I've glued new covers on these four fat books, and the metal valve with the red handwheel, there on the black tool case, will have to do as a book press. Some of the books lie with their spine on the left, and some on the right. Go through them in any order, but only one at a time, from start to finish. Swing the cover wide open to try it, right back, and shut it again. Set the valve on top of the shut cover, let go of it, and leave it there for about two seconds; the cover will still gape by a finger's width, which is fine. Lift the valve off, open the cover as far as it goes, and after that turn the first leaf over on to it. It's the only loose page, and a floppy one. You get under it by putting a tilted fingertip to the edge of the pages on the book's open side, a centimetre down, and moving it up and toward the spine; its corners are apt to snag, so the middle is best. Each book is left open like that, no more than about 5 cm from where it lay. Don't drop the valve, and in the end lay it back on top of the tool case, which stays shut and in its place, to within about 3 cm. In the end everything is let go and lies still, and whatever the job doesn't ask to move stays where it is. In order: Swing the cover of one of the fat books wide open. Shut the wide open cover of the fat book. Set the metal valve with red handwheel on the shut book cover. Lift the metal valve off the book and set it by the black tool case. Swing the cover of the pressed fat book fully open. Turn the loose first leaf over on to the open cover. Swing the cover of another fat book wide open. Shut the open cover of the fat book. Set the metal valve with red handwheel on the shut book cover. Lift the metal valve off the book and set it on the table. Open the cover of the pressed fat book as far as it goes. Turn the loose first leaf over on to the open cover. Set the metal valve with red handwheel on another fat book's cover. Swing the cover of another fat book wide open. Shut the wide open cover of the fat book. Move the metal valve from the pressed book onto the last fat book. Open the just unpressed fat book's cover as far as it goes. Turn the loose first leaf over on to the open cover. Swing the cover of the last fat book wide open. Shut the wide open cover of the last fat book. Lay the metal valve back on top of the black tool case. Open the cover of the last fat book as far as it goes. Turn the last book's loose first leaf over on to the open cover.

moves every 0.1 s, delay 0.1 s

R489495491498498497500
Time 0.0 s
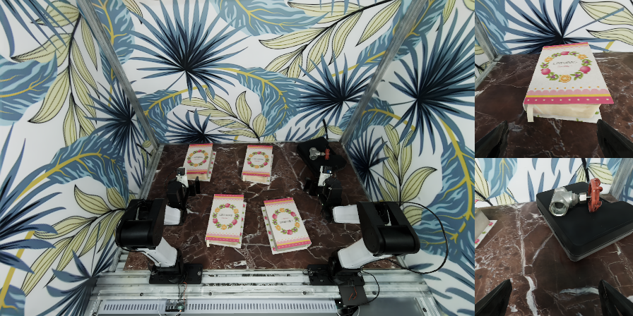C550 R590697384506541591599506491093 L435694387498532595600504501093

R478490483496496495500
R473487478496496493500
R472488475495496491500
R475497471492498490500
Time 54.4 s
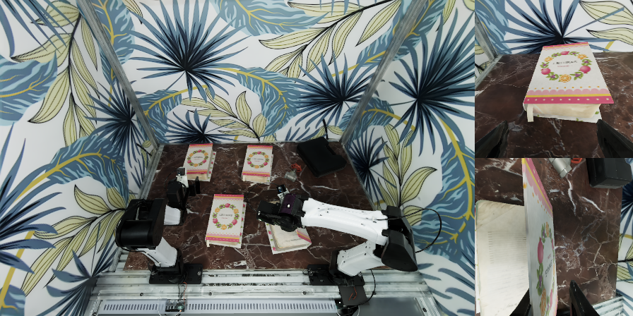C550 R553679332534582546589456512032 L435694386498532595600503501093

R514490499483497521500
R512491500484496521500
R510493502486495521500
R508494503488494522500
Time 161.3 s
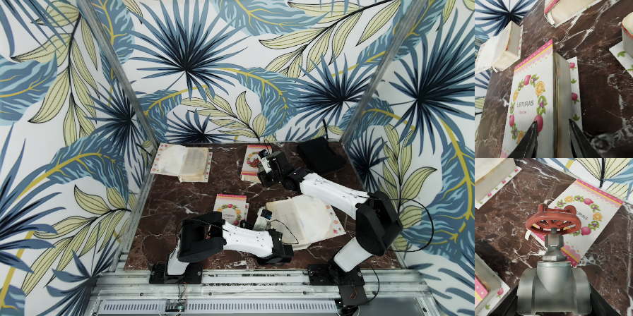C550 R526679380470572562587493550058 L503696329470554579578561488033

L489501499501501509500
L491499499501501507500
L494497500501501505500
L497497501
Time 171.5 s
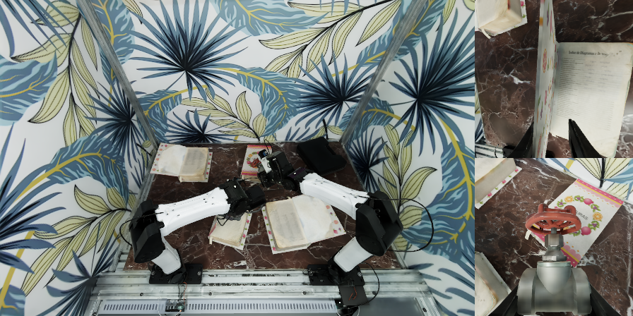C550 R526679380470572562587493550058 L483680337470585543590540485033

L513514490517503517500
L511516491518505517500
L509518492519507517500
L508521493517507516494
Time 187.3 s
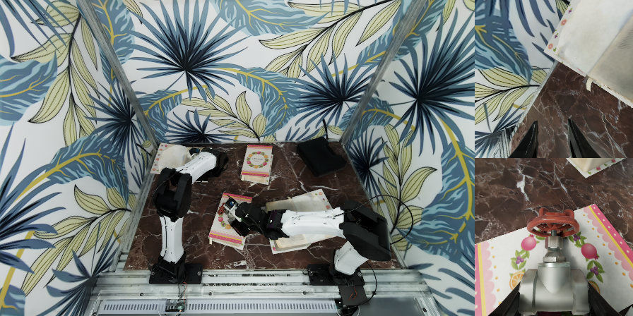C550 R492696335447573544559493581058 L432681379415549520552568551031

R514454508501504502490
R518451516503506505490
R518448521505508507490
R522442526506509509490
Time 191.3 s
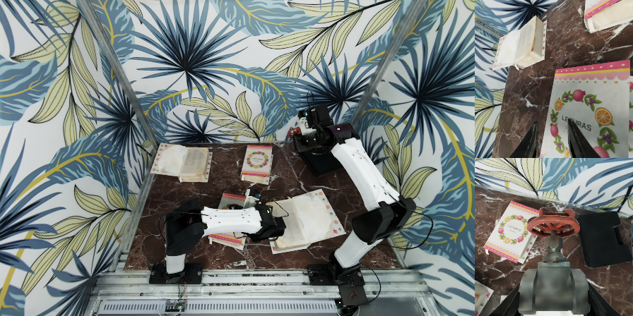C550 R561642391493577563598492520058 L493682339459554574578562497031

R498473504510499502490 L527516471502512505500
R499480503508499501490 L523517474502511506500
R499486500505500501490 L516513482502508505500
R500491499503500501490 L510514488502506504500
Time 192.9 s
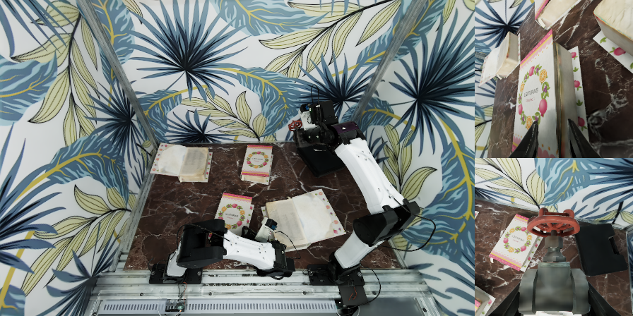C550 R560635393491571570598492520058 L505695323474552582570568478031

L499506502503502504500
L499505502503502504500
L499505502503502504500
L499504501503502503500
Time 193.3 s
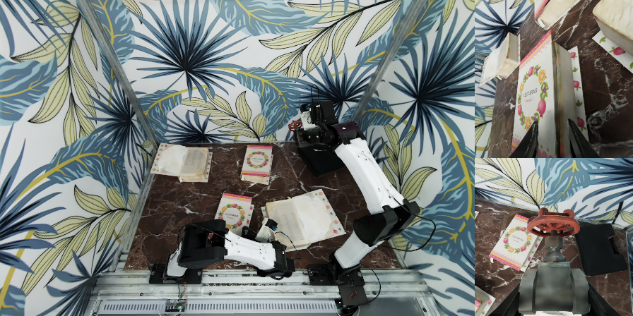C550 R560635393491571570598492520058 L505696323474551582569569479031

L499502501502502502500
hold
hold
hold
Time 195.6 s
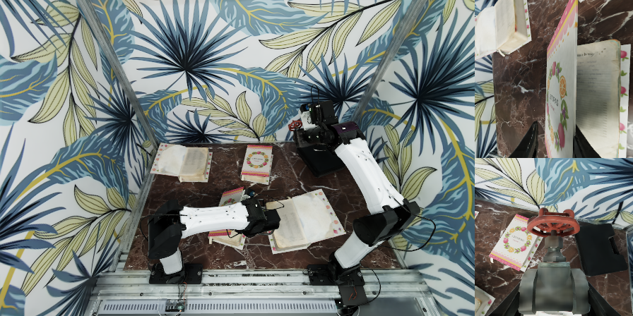C550 R560635393491571570598492520058 L487681335464575556582554481031

L475483497476496484500
L476486497477498484500
L478488498478500483500
L479491498480501483500
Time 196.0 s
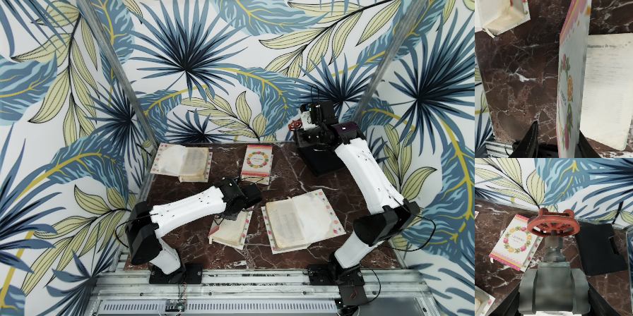C550 R560635393491571570598492520058 L477677337471588536590538480031

L480492498481502482500
L481496498482503481500
L482499499483504481500
L484503499485505480500
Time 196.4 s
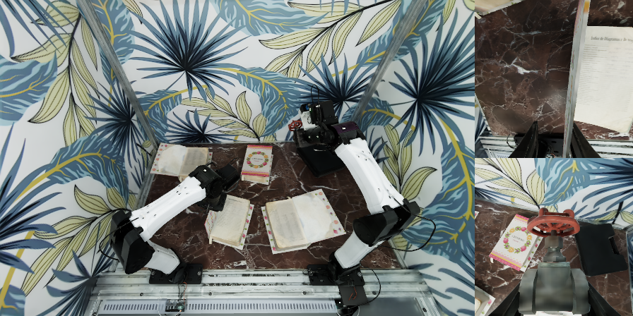C550 R560635393491571570598492520058 L467675339482596520595522479031

L487505500487506478500
L488507501489507477500
L490506504492507476500
L492508507494507474500
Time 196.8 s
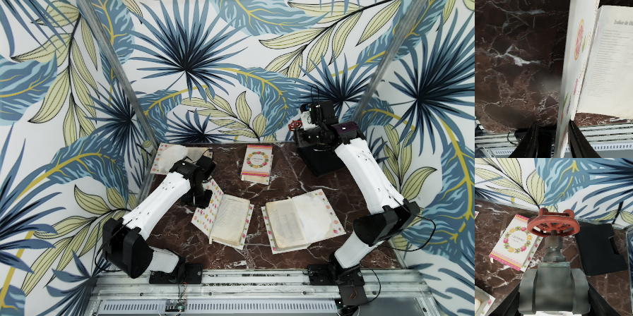C550 R560635393491571570598492520058 L456679339495600503598505479031

L493510509496507473500
L494514510498507472500
L496518511500507471500
L498522512502506470500
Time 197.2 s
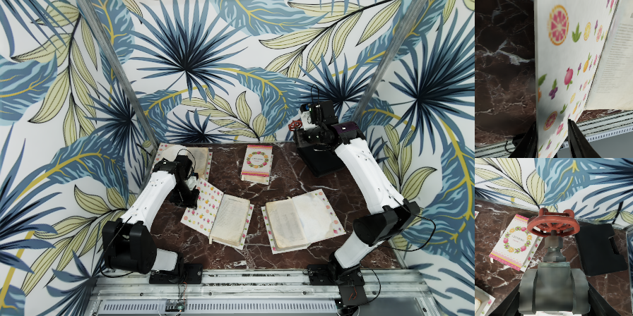C550 R560635393491571570598492520058 L448684340514599495597485481031

L499523513504505469500
L503522514506504470506
L506520515508503471506
L508517515510502473507
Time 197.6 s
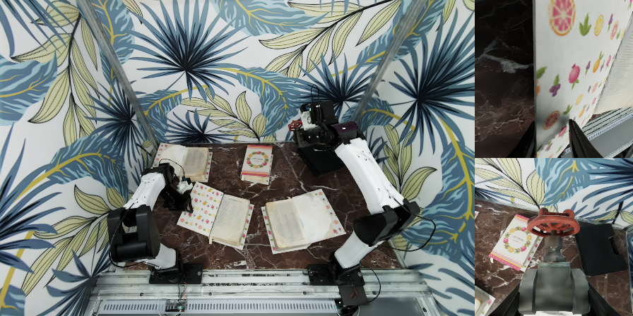C550 R560635393491571570598492520058 L443695341536593491591463483035

L508514515511500475500
L503495516510500480500
L496477518510500486500
L492461518510501494500
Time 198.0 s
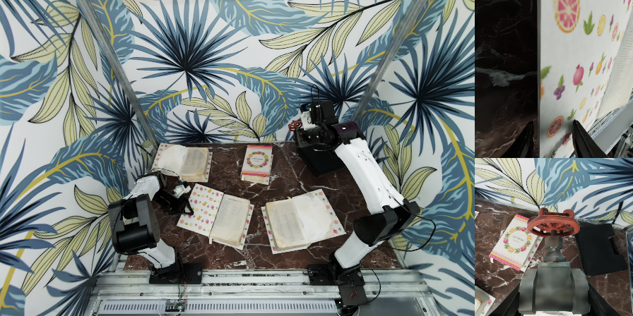C550 R560635393491571570598492520058 L442700341552585493584448482041

L493447515509500498500
L508444508509501503500
L518444501510501509500
L533459497512501513500
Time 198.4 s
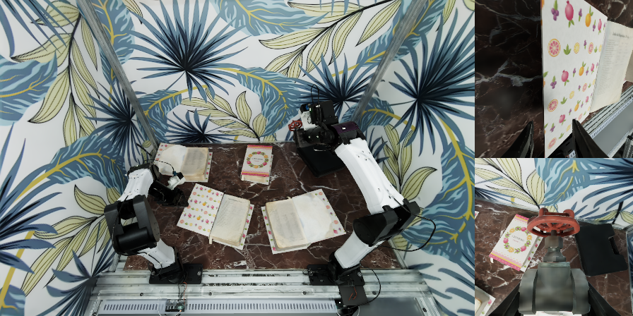C550 R560635393491571570598492520058 L439688346548588499585453476041

L541474499514500515500
L530488502511497510500
L529496505512494510507
L530498509514493511507
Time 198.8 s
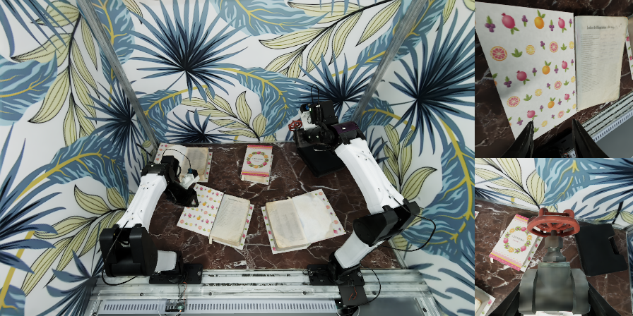C550 R560635393491571570598492520058 L451681343533594504589470464042

L530496509514495509500
L532493510517495508508
L532494511518493509508
L529494509516495507500
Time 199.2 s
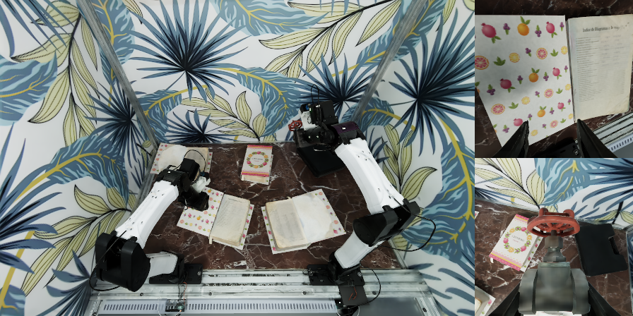C550 R560635393491571570598492520058 L460683341519598512591488460053

L532493509517494507508
L532494509519493508508
L529495507516494505500
L531498506516494506508
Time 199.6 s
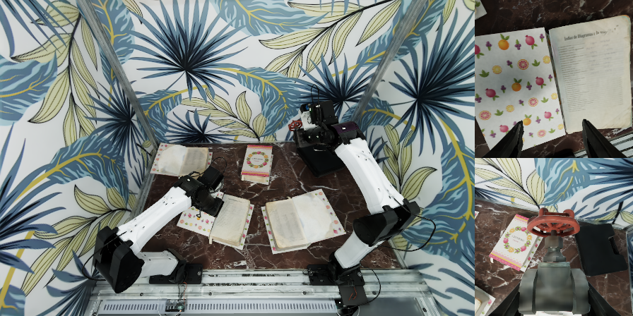C550 R560635393491571570598492520058 L471683340506597524589506454062

L532500506517493508508
L531499504515495506500
L535498504518495506509
L537494506521494506508
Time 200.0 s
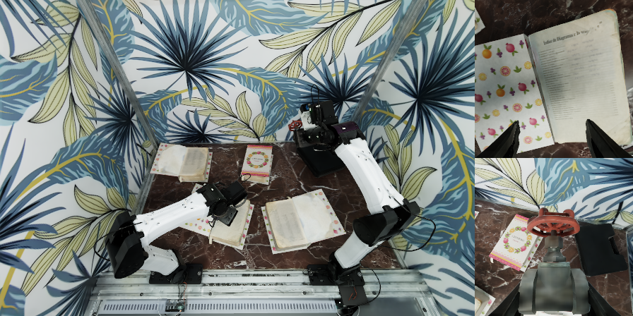C550 R560635393491571570598492520058 L479687337493594534585524453072

L532492506518495503500
L531496503518495505509
L528497502519494507509
L532500499521496510508
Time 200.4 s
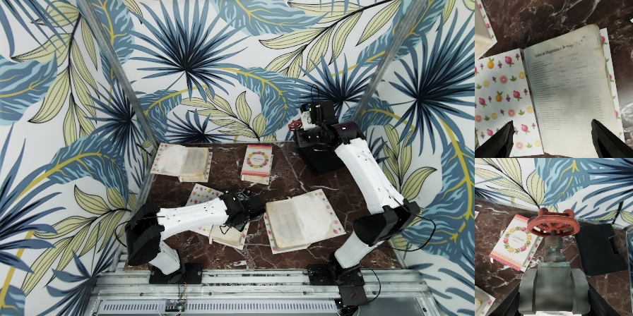C550 R560635393491571570598492520058 L489689336482585549580541457084

L528504497521497511500
L515499501517495507500
L509498502517495506500
L508497502516496505500
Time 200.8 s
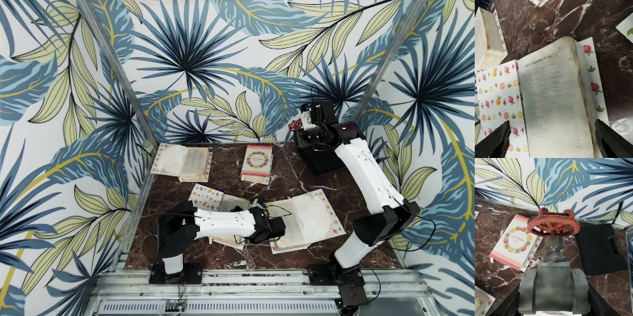C550 R560635393491571570598492520058 L497693334471573562572559464089

L508500500515497506500
L506499500511497504500
L502498502510497503500
L501497502509497502500
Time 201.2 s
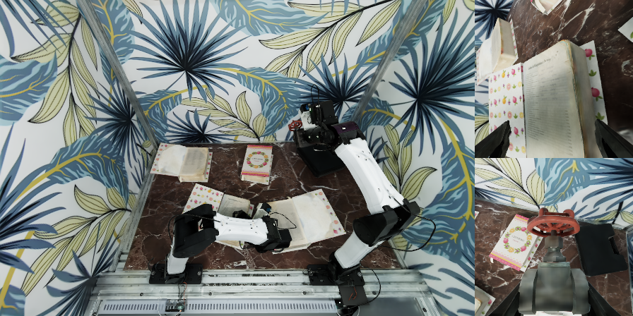C550 R560635393491571570598492520058 L500695333465562570566569472089

L501500501510498504500
L501502500509498505500
L500502500509498505500
L500499501507498503500
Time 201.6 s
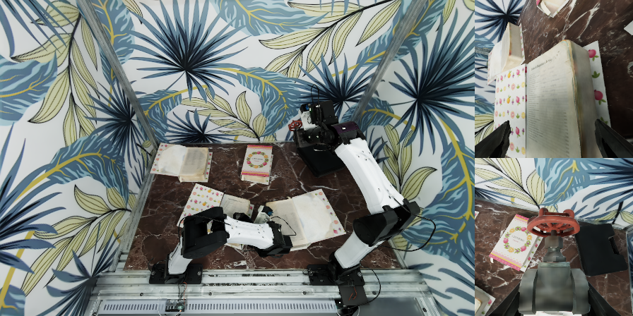C550 R560635393491571570598492520058 L500697333461554575562576478089

L500496501505498500500
L501494501504499499500
L501494501502499498500
L501495501
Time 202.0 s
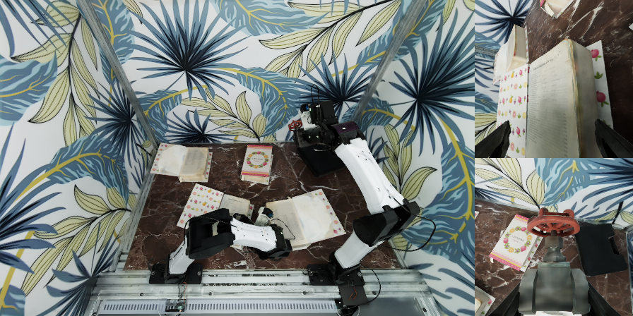C550 R560635393491571570598492520058 L499698333460549577560578481089

L501495501
L501496501
L501496501
L499498500
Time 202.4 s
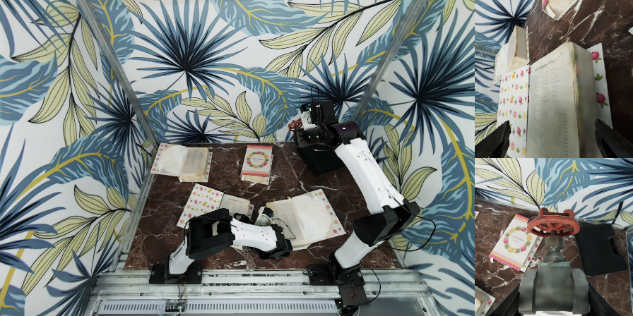C550 R560635393491571570598492520058 L500697333460549577561578482089

hold
hold
hold
L496499504500498501500
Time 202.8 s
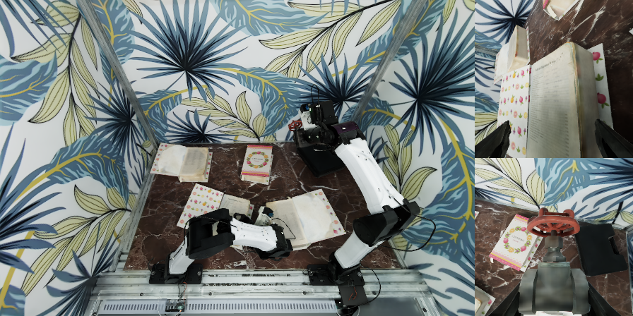C550 R560635393491571570598492520058 L500697333459549577561578483089

L492498508500497502500
L491497509500496503500
L490495510499496503500
L492493508499497503500
L493491507499498502500
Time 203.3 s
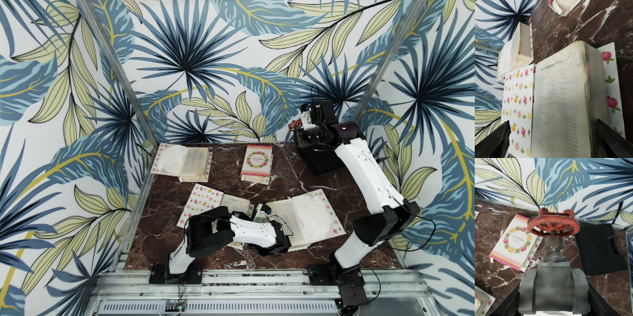C550 R560635393491571570598492520058 L497696336456548576560579485089

L492489507499498503500
L491487507499498503500
L485479506497498502500
L480472505496498499500
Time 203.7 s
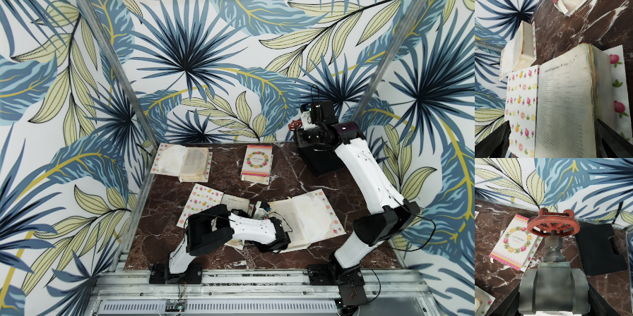C550 R560635393491571570598492520058 L496694337454548575559579486089

L472465505494497496500
L464463505491496494500
L458470505488495494500
L457478504486495494500
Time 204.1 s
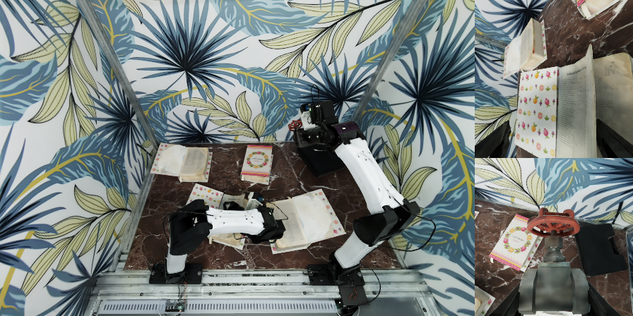C550 R560635393491571570598492520058 L488682340455553572566574487089

L464488501487497496500
L466494502486498496500
L466498504485498495500
L469500505486498495500
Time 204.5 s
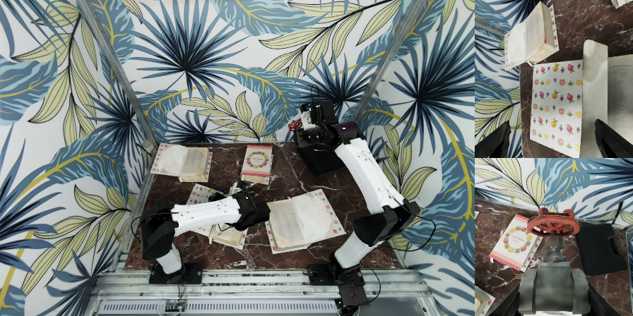C550 R560635393491571570598492520058 L475675343454561564571569486089

L469502506487498493500
L469505507487499493500
L474508506488500493500
L474510508489501492500
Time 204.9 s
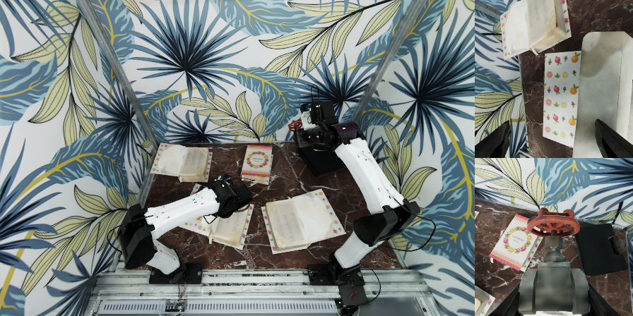C550 R560635393491571570598492520058 L461673345452569553575564485089

L475513509489502491500
L478514509490502491500
L481514511492503490500
L486515512493505490500
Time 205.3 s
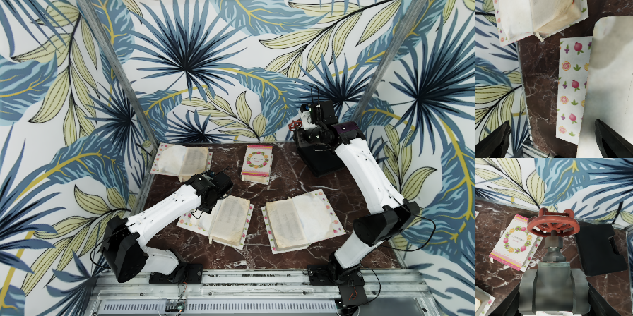C550 R560635393491571570598492520058 L449674347452576543579559484089

L487516513494504491500
L495512512496505492500
L503493510497506492500
L507475508498505491500
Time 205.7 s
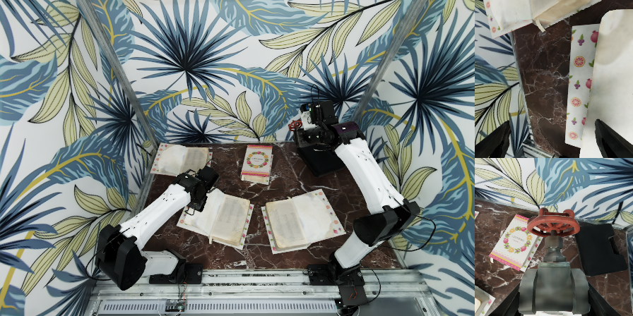C550 R560635393491571570598492520058 L441677348454581537582555481089

L509475507500504492500
L508484505500504494500
L507500501498504496500
L507502501498503496500
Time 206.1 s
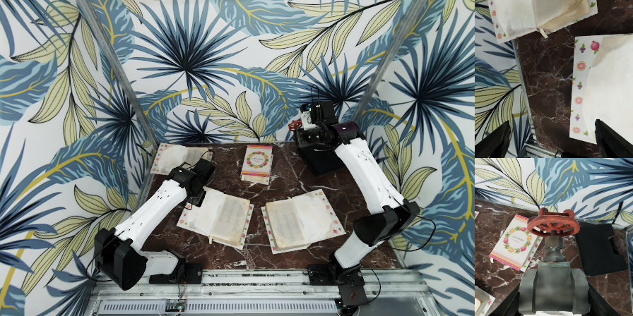C550 R560635393491571570598492520058 L441671350458583537583552479089

L508501504500503495500
L508501505501502495500
L507500505501502496500
L506499506502501497500
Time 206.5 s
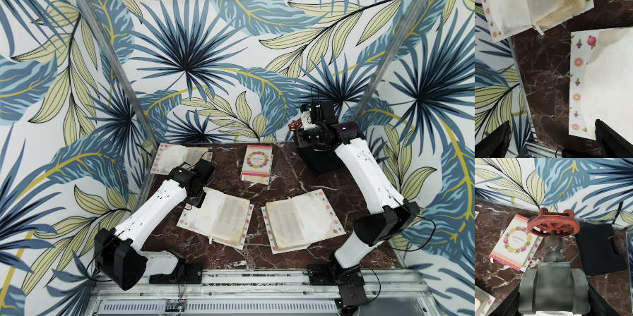C550 R560635393491571570598492520058 L442671349459584535583550477089

L504499505502501497500
L502499504
L501499503
hold
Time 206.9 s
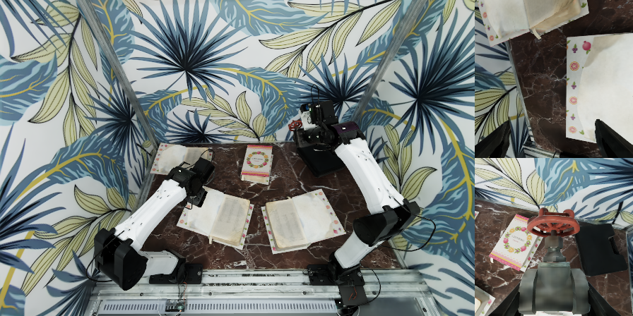C550 R560635393491571570598492520058 L443672350462585537585548476089

hold
hold
hold
L513502505503503501500
L527504512506506500500
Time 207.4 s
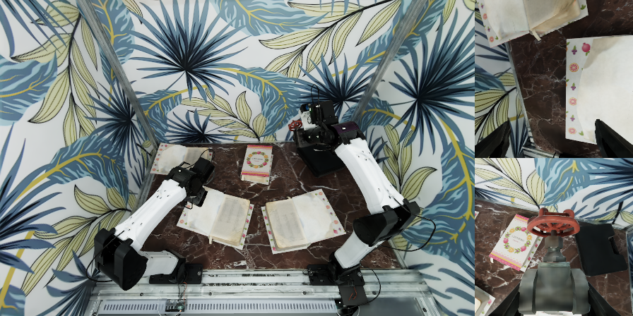C550 R560635393491571570598492520058 L443672351463585537585548476089

L538507517509509501500
L541509521510507501500
L540510522511506502500
L539509522511505502500
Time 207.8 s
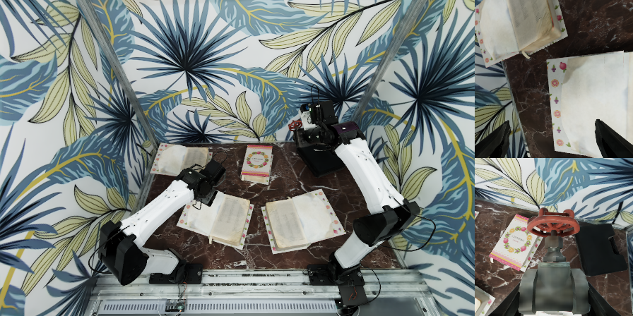C550 R560635393491571570598492520058 L455673355469583547582548470089

L540507522511504502490
L541505522512504502490
L542503523512504501494
L542501522513503501492
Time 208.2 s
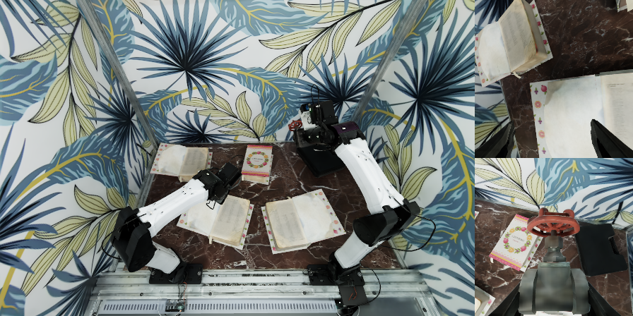C550 R560635393491571570598492520058 L468676360472578555579552466080

L542500522513503501492
L543500521512503501500
L543501521512503501491
L543501521512502501491
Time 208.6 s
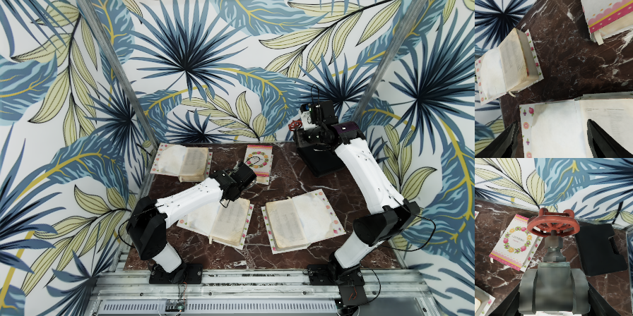C550 R560635393491571570598492520058 L482676366476573564576555466070

L543502520512503502495
L544502519511503502491
L544503519511503503491
L544503519511503503495
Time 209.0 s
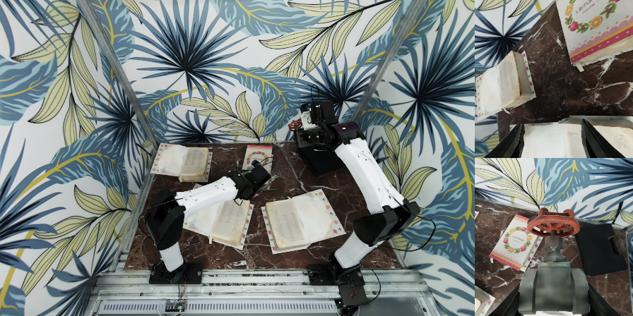C550 R560635393491571570598492520058 L496677371480567571575558467058

L543505518511502504491
L542506518511502505491
L542506518511502505495
L541509518511502505489
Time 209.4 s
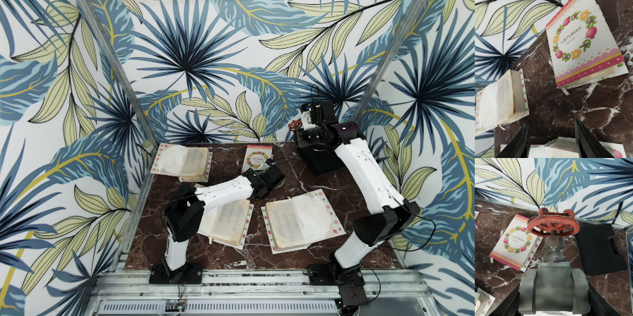C550 R560635393491571570598492520058 L511678377482561578573561469047

L541511518511502506489
L541512518511502506494
L539517518512501507500
L536521518512501508500
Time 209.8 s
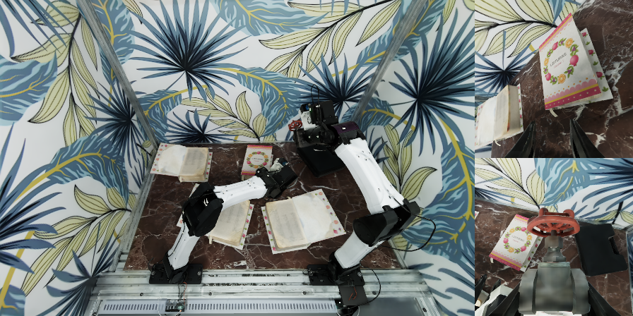C550 R560635393491571570598492520058 L524681383483553583570566472036

L532523517511500508500
L523518513509499507500
L515518511508499506500
L509517509508498506500
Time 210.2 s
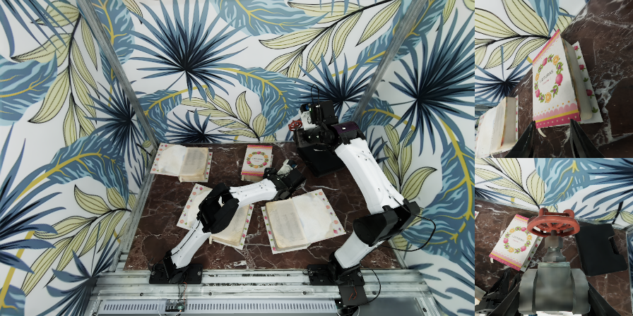C550 R560635393491571570598492520058 L533687389482546587566572476036

L508519508508498506500
L507521507507498506500
L505520506505498505500
L504516505505498504500
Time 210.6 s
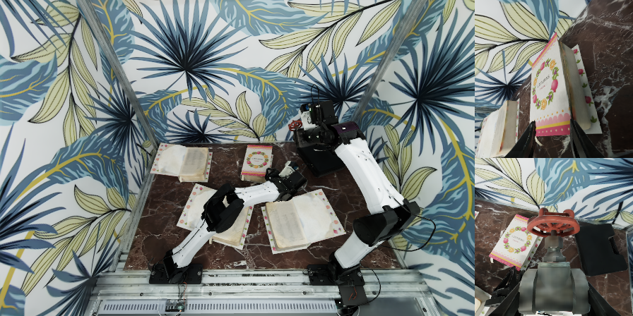C550 R560635393491571570598492520058 L535691391480541589563575479036

L504514505505498503500
L503514505505498504500
L503516505504498504500
L502516504504498504500
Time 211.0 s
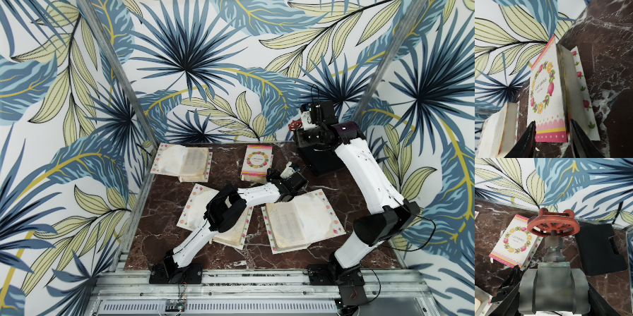C550 R560635393491571570598492520058 L537693393480538590561577481036

L501514502503498503500
L500512501503498503500
L499510501502498502500
L499511500502498502500
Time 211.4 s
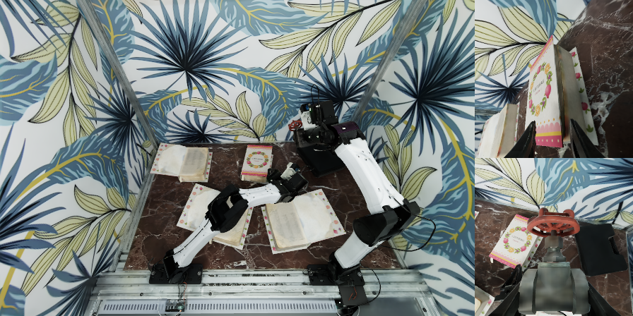C550 R560635393491571570598492520058 L538694393479537591561578482036

L499511500502498502500
L499511500502498503500
L498510500501498503500
L498507500
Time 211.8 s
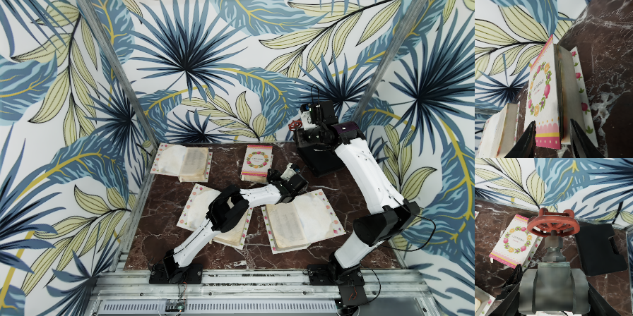C550 R560635393491571570598492520058 L537695394478535591560579484036

hold
L500498500
L500498500
hold
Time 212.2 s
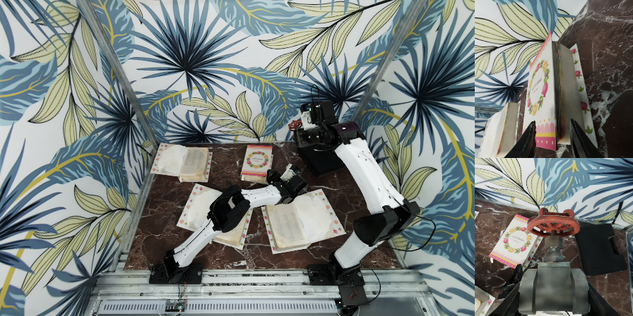C550 R560635393491571570598492520058 L537696394477534591559579485036

hold
hold
hold
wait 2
L496501503
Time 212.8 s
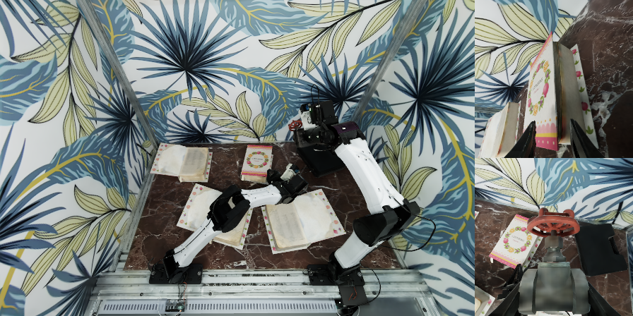C550 R560635393491571570598492520058 L537696394476534591559580485036

L492501507500499500500
L489501509500498501500
L487501511500498501500
L486499512500497501500
L487497511
